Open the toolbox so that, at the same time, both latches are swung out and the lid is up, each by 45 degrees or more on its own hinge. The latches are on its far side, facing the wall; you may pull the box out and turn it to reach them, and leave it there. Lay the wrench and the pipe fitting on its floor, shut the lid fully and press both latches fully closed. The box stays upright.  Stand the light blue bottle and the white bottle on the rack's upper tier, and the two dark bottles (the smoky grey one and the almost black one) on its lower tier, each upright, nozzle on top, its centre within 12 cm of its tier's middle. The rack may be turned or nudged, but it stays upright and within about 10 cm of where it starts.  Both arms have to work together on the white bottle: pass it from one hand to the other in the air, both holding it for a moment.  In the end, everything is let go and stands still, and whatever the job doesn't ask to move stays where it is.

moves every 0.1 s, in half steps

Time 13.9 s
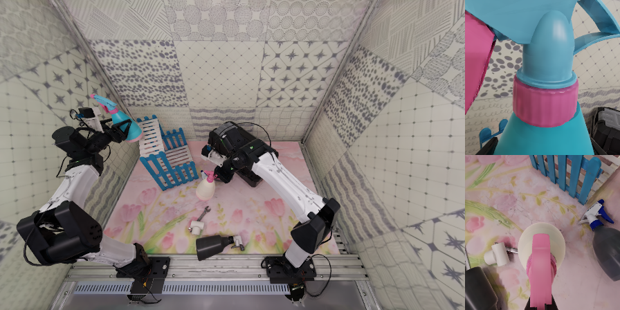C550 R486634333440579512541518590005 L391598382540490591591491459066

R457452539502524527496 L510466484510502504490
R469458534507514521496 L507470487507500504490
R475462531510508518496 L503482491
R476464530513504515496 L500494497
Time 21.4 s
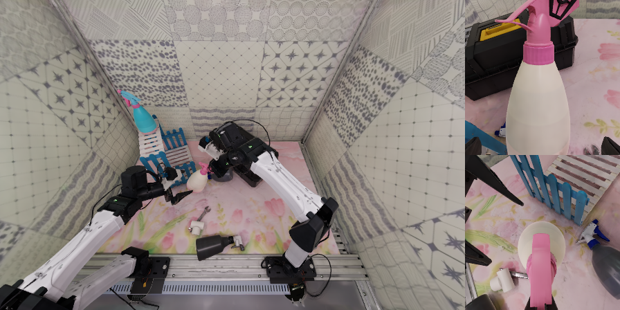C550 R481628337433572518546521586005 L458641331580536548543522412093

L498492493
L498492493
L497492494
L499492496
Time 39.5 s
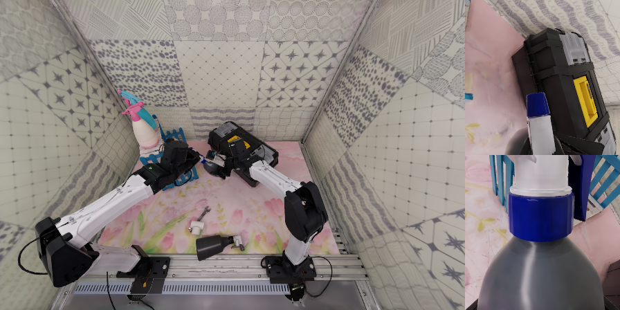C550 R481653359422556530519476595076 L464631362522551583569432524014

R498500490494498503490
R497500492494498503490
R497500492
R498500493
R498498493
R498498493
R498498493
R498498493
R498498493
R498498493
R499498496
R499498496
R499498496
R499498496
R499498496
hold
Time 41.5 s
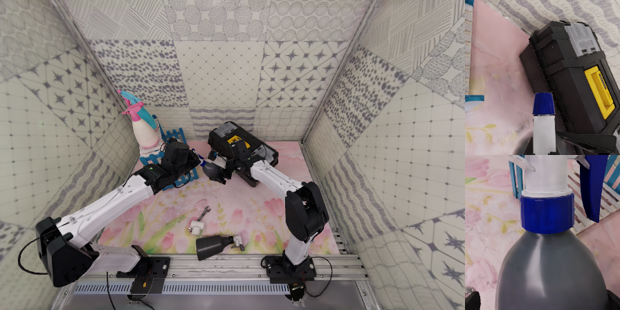C550 R481654353419556519517492598094 L464634360521554581579441519009

R496492533528504494500 L503482508501486476493
R498492534528504494500 L503482508500486475493
R498492534527506493500 L503482508500486475493
R498494531524506493500 L504482507501488476493
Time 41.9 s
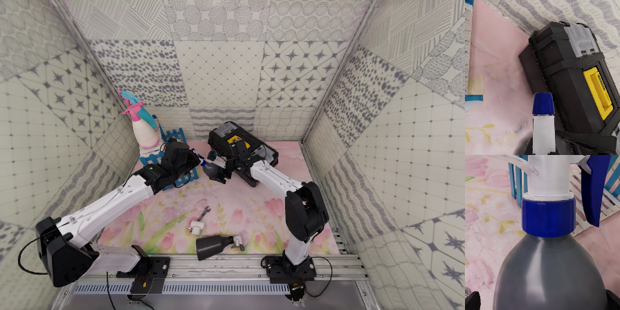C550 R481653354419556521516487598094 L464634360521554582577439520008

R500496528520508494500 L504484507501488479493
R514490520513508496500 L503486506500490483493
R530486512507508496500 L504488504500494486493
R559472496501508496500 L497482517501492493493
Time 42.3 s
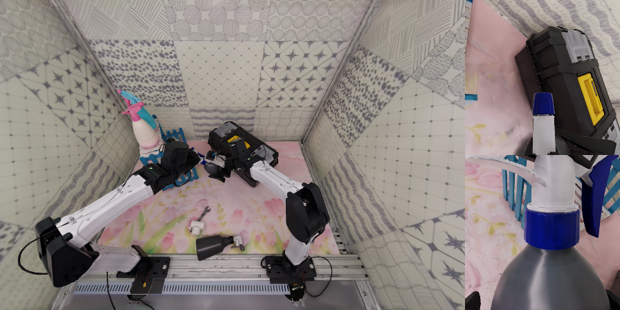C550 R481650356420554526516478596094 L464632361522552583571434522008

R588460485496510496500 L490478530501488501493
R596476476484522490460 L465464567503474517493
R589504466472534486460 L435456598503460534493
R567560465457556481460 L398462621499450552493
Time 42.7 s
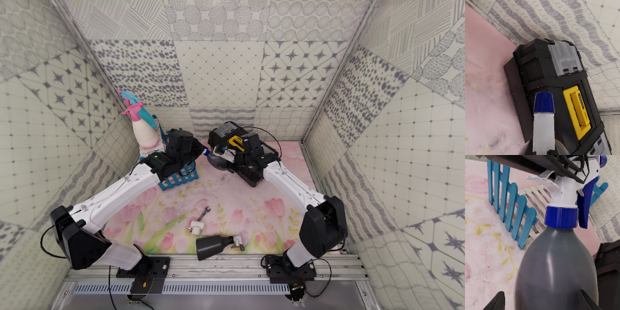C550 R491639355422551536525473593051 L466623373515548586570433525008

R553612468442576477460 L369466629498446565494
R552620495449598478460 L364522594470460582494
R560602516462614482474 L366578565445472594494
R570582526480624489491 L372622534425482594494
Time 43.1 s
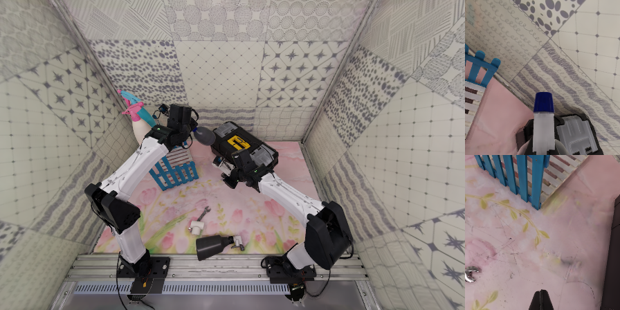C550 R494657346443570542553492585000 L449613396482545588575449541008

R573564532493630496500 L376640507415488590494
R580554533507632504500 L398626479420494573494
R582548533519634510500 L419604463430498557494
R591540527534632517500 L446580453444502543494
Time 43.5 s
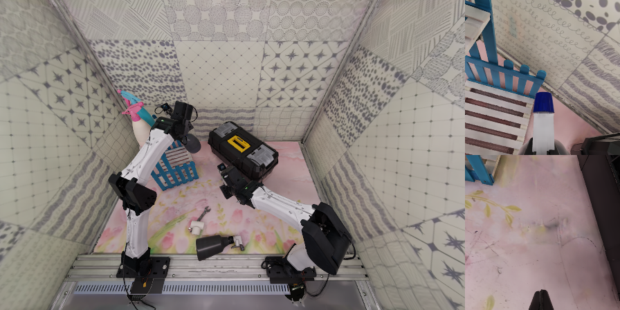C550 R499670342472574561587491549000 L437625401465556575581479554008

R594532521544630521500 L461560454454504533494
R605526519558624523500 L471552458462504527494
R613520516570620520500 L474548464466502523494
R619514513574608513500 L474548466468502522494
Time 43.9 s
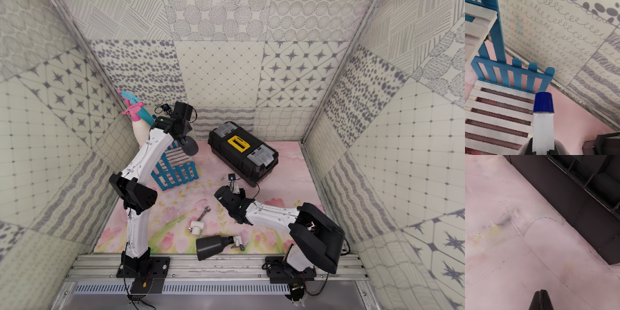C550 R508679339503559580600492502000 L436626400463558572582485555008

R619504510576596508500 L476548468468502522494
R605486513568576505500 L477546469471502519494
R588476513557560502500 L481540473476500516494
R564470512542544502500 L487530479480500512494
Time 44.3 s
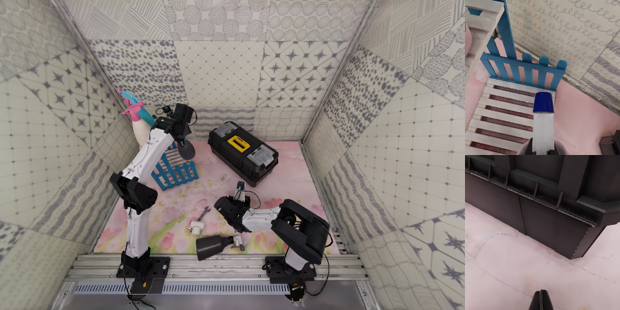C550 R519681340526540588596497473000 L433629398459561568584495555008

R547474509531532500500 L491522483486500509494
R541484507523526497500 L496512487492500503494
R538492504517522494500 L498502493
R537496502513520493500
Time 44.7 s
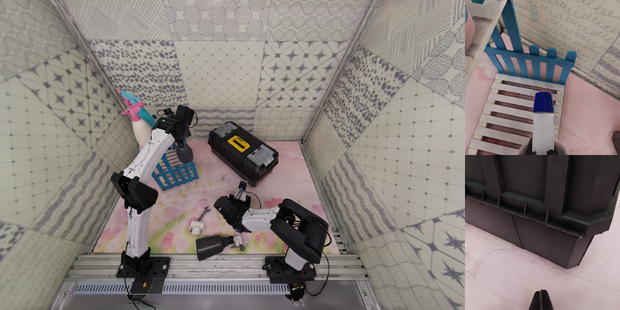C550 R520679341530534589595501468000 L432632396458564564584501555008

R535498501511518491500
R533498501508516491500
R527496501507512493500 L500496500
R518492501506508497500 L500494500
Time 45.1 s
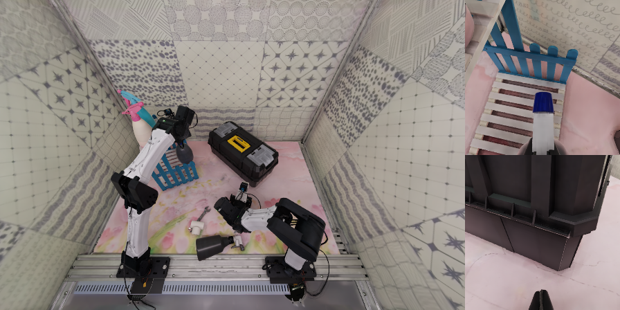C550 R522679340535530589593500464000 L432633396457564564584501555008

R513494501503506497500 L501492501
R507496501 L501490501
L501490501
L501490501
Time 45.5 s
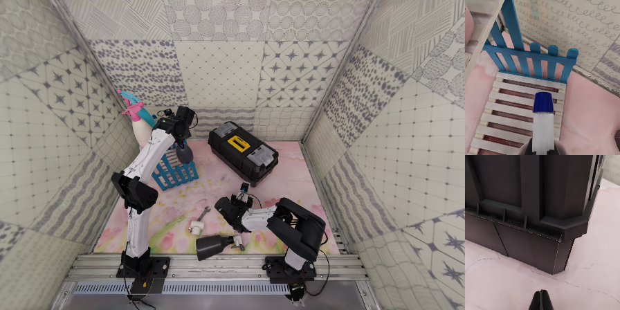C550 R524678340537529588592500461000 L432633396457564563584502555008

L501490501
L501490501
R496498501 L501490501
R494498503 L501490501
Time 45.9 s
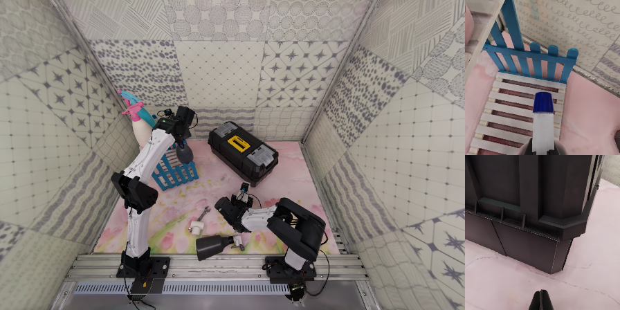C550 R524678340537529588592499461000 L432633396457564563584501555008

R494498503 L501490501
R496500501 L501492501
L500494500
L500496500
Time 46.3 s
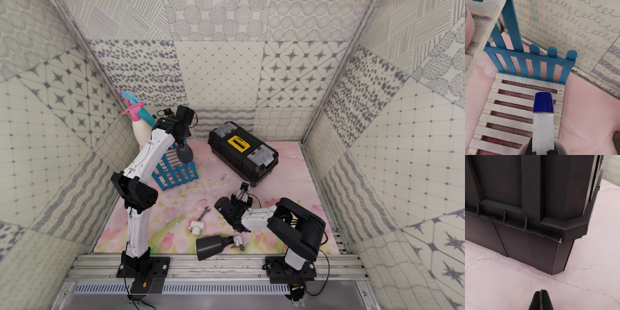C550 R524678340537529588592499461000 L433632396458564564584500555008

hold
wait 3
R503504508 L500502497503498503494
R507508515 L500508497504496504494
R519518538500496500500 L496524496511490508494
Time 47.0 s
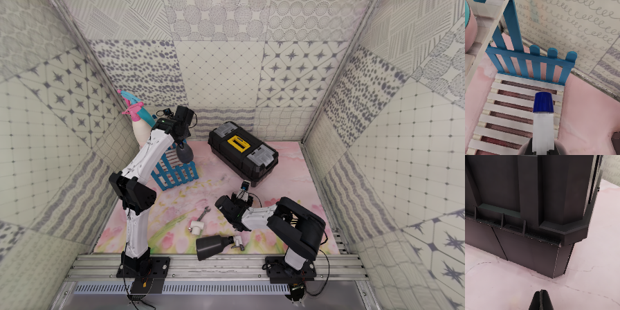C550 R525678342538529588592501460000 L432632395457563565583499556008

R528528552499494499500 L494536497517486514494
R532532559499492499500 L490548499519484515494
R522524563500488500500 L493546504523486514494
R518512559503486500500 L497540506521490510494
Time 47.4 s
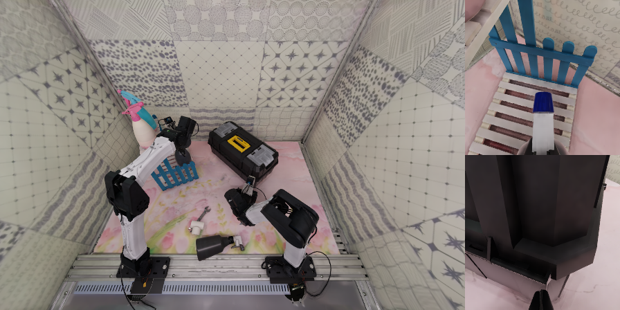C550 R532684351540530587591499459000 L429642394450558564580502561008

R519506552503486500500 L497536506518492507494
R534500545503486500500 L499526507516494504494
R550496543504488501500 L499526504513496504494
R563494542506488500500 L499524501509498503494
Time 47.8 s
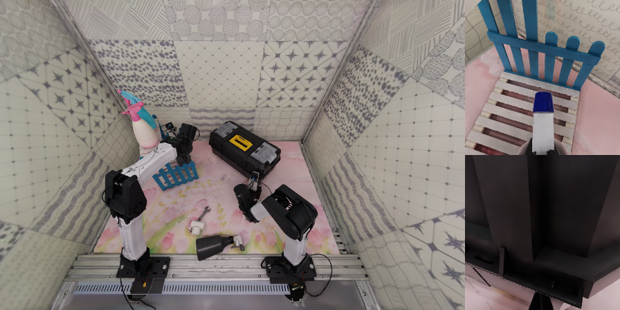C550 R538685358536531588593500463000 L428648394448554566578499562008

R563492542504488499500 L497522500504498504494
R559490543504486499500 L500512500504498504494
R556488543504486499500 L501508499
R553488543507486498500 L501506496500498506494
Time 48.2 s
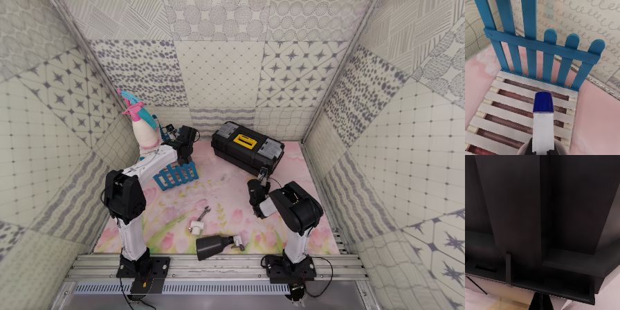C550 R550685364534531589593500464000 L428650395449553567578497562008

R551490545507484498500 L499506496500498506494
R549490547506484497500 L500506494499498507538
R547486552506484497500 L500506494499498507538
R542482557507484498500 L497506494497498506525
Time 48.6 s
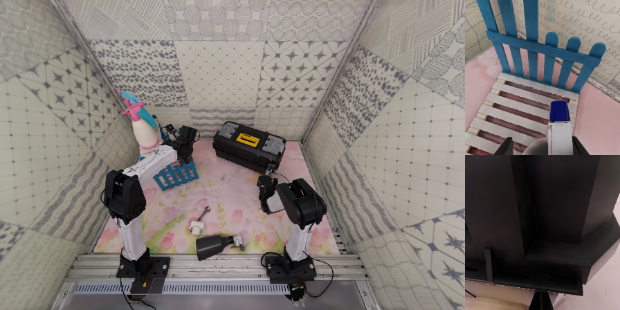C550 R560687370531532589594499467000 L428649395447551567578497563044

R539478563510484498500 L500508494
R538478567510484498500 L508502489
R536478569510484498500 L515496481
R532476570510484498500 L529480461
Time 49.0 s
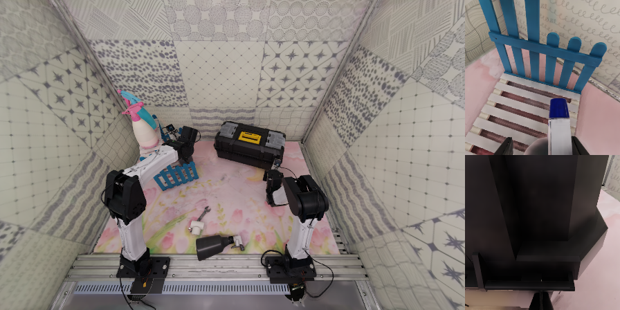C550 R569686379529532590595500470000 L429649393446551567578499563044

R529478568508484497500 L540464444
R525484563506484497500 L551454430493504502500
R522488561504484496500 L554452424490506502500
R519490555504484496500 L560474419475522506540
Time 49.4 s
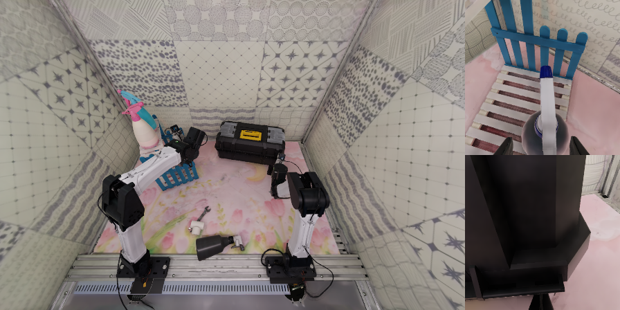C550 R575685389526530592596501473000 L439642384449552569581500559054

R518492554503486497500 L564498412459536510540
R512492545503486497500 L568526402442552516529
R509492539503488497500 L575548394431564519509
R500492525504490496500 L575566383422572522505
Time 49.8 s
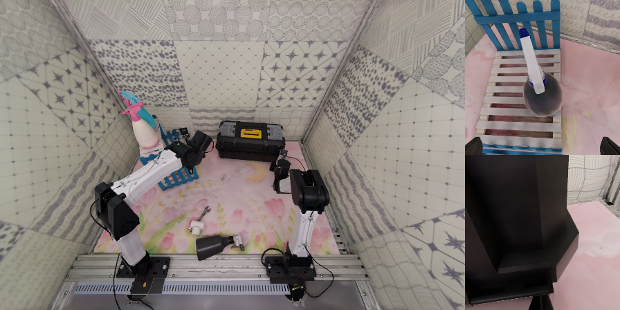C550 R578685395523530593597501475000 L450641371462563568591515537092

R496494516503490494500 L572574375418576524500
R492486500503492497500 L566576363417578522500
R490480490503492497500 L563572355417578519500
R483460466504492499500 L559572345417578517500
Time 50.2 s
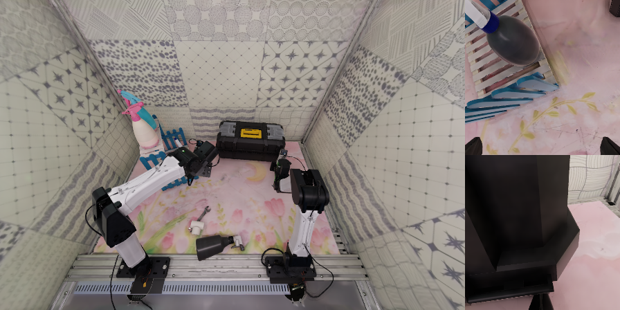C550 R579686394522531592597500476000 L461650353477581554595531494092

R477442441504492499500 L557568341418580512500
R451426438511488514540 L555568332417580508500
R432420453519486529540 L550564328417580505500
R398440473522480555535 L550558323415580501500
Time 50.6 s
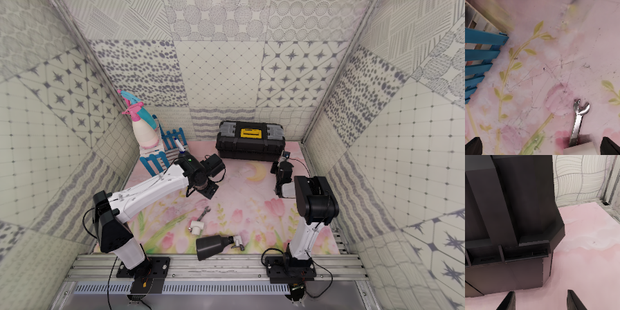C550 R574677386519530594597508478042 L471659331490595530582525448092

R372462482519474575511 L549554316415580498500
R361470485518470587506 L547548311415578493500
R360462483517470595500 L544544309415576490500
R361450482515468599500 L539534320421570487500
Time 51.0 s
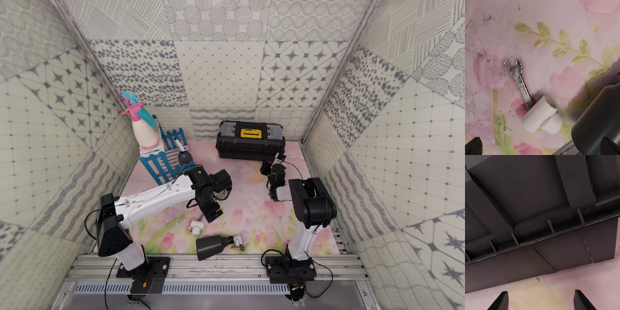C550 R555678383497530595588546489050 L479666306498600499555500416092

R361442479511468600500 L533528334425562485500
R361438473505466600500 L522518368438546489500
R360438469501464602500 L513514398449534492500
R360438464496462599500 L505510432462520499500
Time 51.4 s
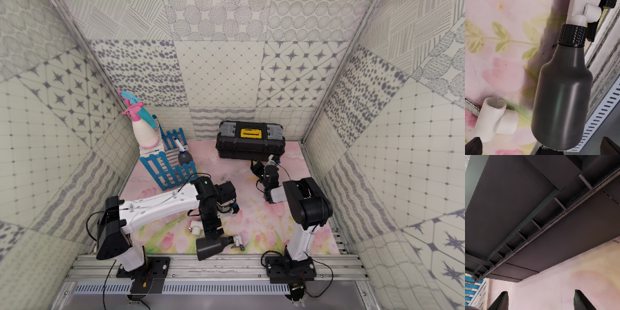C550 R536674381472524593558581497050 L484668290502597477533478408092

R362438458490462596500 L498510453472510503500
R376444458487462588500 L495508465476504505500
R389450459485464578500 L494508469479502507500
R416456468489472560500 L494510469479502507500
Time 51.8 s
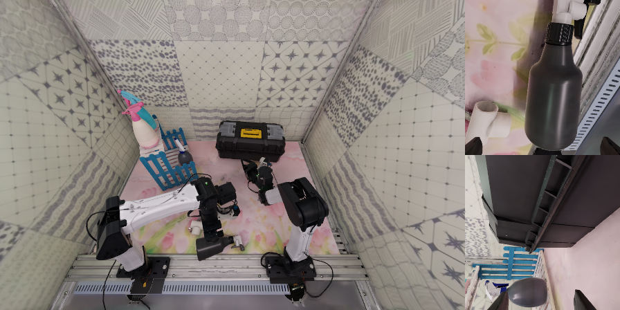C550 R519669376451516586521598494050 L484668289503597474530474408092

R435466475492478545500 L493510470480502509500
R457472484498484528500 L494508475483502509500
R473474490503488517500 L494506480487500507500
R482474493507490510500 L497500489493500504500
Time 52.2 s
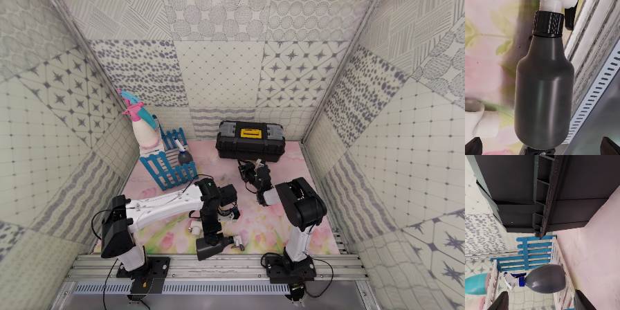C550 R514668374445514582508599488050 L483669285500594467530469410092

R483476495511492506500 L499498496
R483476495513492504500
R484476496511492503500
R486480495509494503500 L503498503
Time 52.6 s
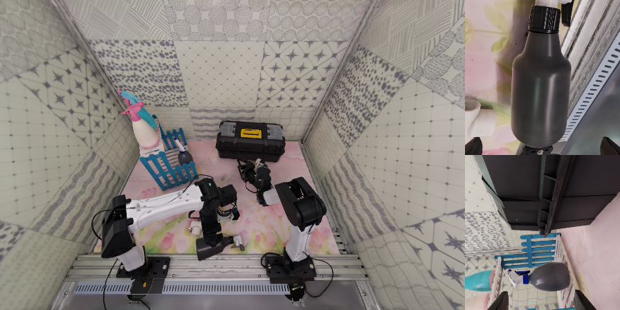C550 R513666374443511582506599491050 L483669285499594466531468411092

R489486494507496501500 L503498503
R493492496 L503498503
L503498503
L501498504
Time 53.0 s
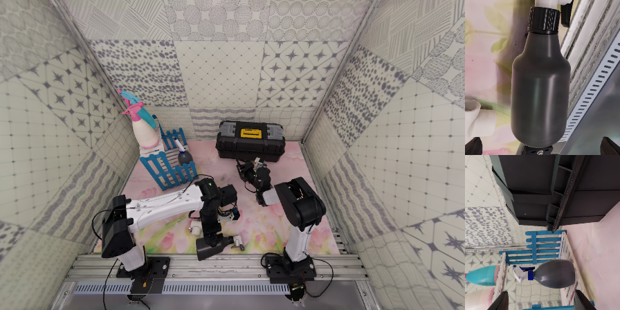C550 R512664373442508581505600494050 L483669285499594466530468410092

R503504500
R503506500
R503506500
R503506500
R503504500
R503504500
R501504499
R503504500
R501506499
R501506499
R503504500
R500504500
R500504500
R500504500
R500504500 L500510497
L501522493499502499500
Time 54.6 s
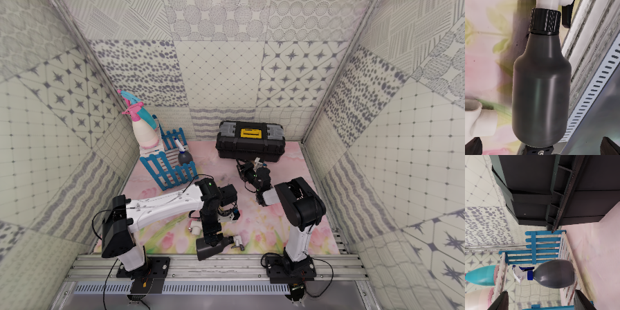C550 R512664373442508581506600494050 L483669285499594466530468410092

L501550484
L503578475497506497500
L507594467497508497500
L517598469498508493500
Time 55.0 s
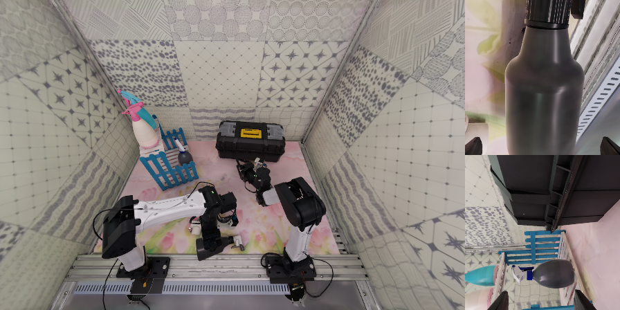C550 R512664373442509581506600493050 L481680281495593465529468410092

L522584474498504490500
L521570479500502489500
L521546484500500489500
L518532487498498490500
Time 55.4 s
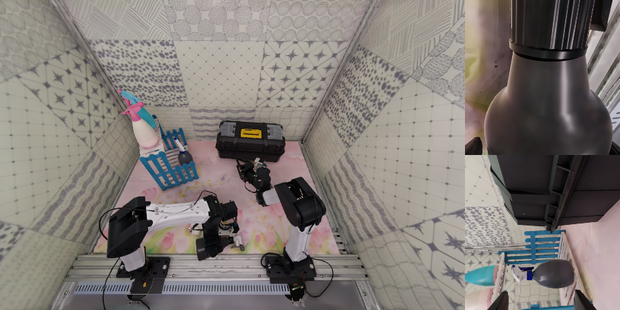C550 R512664373442509581506600493050 L482689279496594466526468409092

L515520490497498492500
L510514490497498494500
L506510489
L501508487
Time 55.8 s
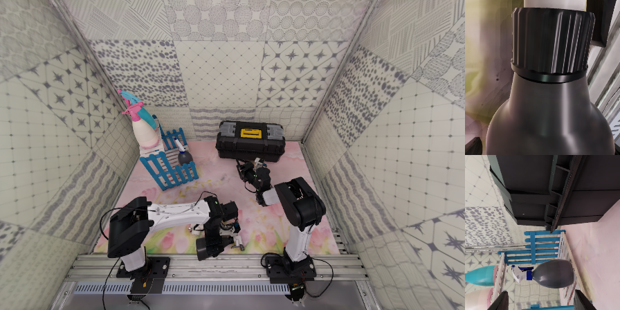C550 R512665373442509581506600493050 L484691279498594466525468409092

L501508487496498499460
L500508486496498499460
L501506490496498499460
L501504493499498499460
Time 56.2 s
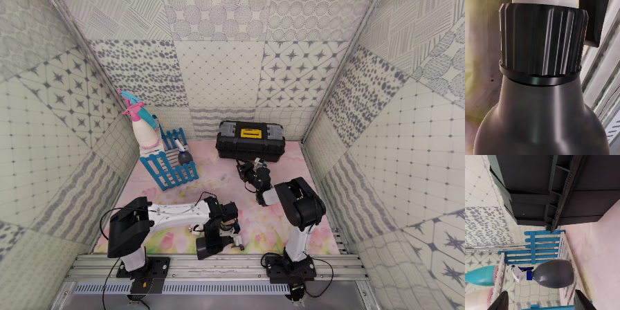C550 R512665373442509581506600493050 L483691278498594465526467409066

L500504494499500499460
L499504496499500499460
L500504497
L500504497
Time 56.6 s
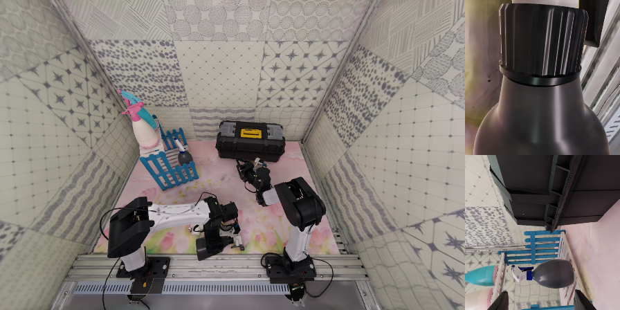C550 R512665373442509581506600493050 L484691278499593464526466410066

L500496506
L499486516
L495464537500496500490
L491442555499492501490
L473422565496474504490
L453416560492460509490
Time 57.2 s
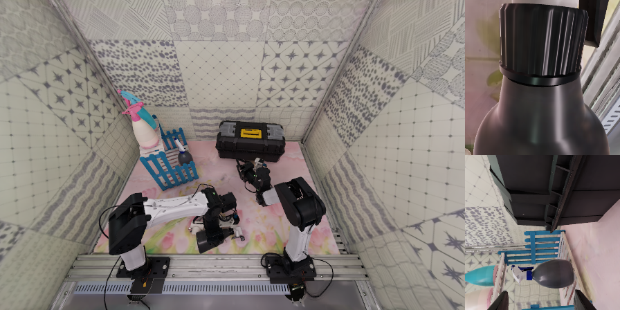C550 R512665373442509581506600493050 L483685286502593464534465413066

L421420541486442517490
L408414528485426519490
L404414521486414517490
L397426514485408521490
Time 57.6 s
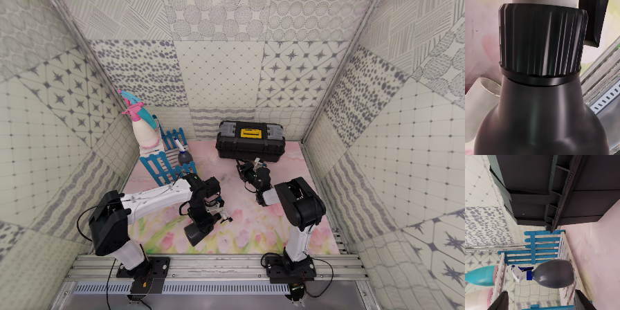C550 R512665373442509581506600493050 L471676293510591461565464433066

L395440510483404526490
L398450510485404527490
L398456510488402527490
L400460508490404527490
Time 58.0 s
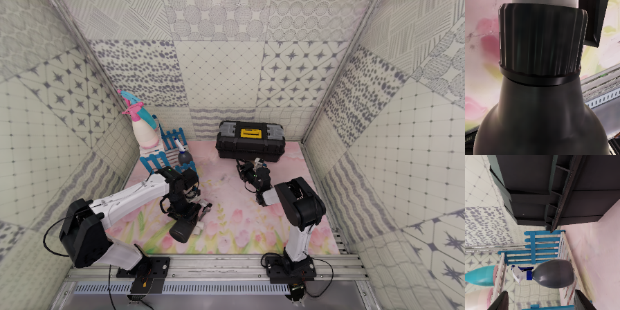C550 R512665373442509581506600493050 L456670297519591463592470476066

L397466508493404527490
L395472510495404528490
L391478514499404530490
L388482517502404530490
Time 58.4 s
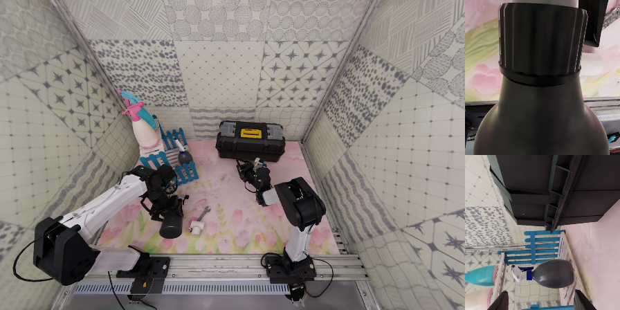C550 R512665373442509581506600493050 L441667301527593474595480525066

L381486524510406530490
L376488530516410530490
L370490547529422528490
L366490565539434526490
